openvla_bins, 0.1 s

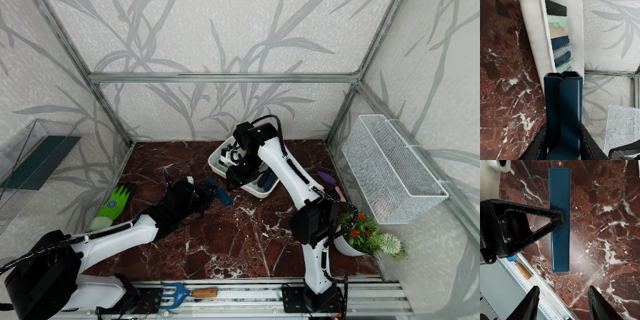R -19 93 679, -43 68 60, 69 -18 70, 46. L -96 118 743, 56 -26 79, 33 -80 -50, 30. Camera 795, 0 -64 -77

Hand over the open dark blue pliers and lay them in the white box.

128 128 128 128 128 128 125 128 128 128 128 128 128 61
